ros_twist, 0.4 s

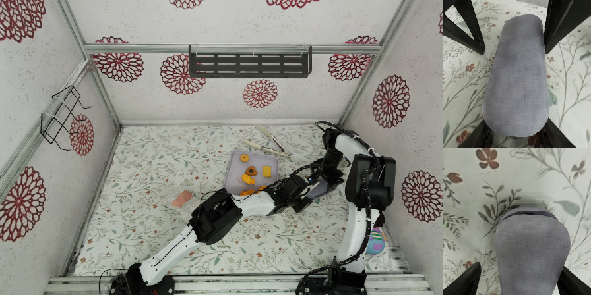R 384 -369 36, -12 -3 -99, -90 -41 12, 82. L 332 -288 13, 39 -71 -58, -87 -48 0, 53. Camera -139 59 877, 65 -1 -76, -1 -100 0

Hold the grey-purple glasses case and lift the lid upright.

right_twist: {linear: {x: 0.008, y: 0.006, z: 0.023}, angular: {x: 0.07, y: -0.14, z: 0.00}}
right_gripper: {position: 0.082}
left_twist: {linear: {x: 0.008, y: 0.003, z: 0.000}, angular: {x: -0.01, y: -0.01, z: 0.01}}
left_gripper: {position: 0.038}
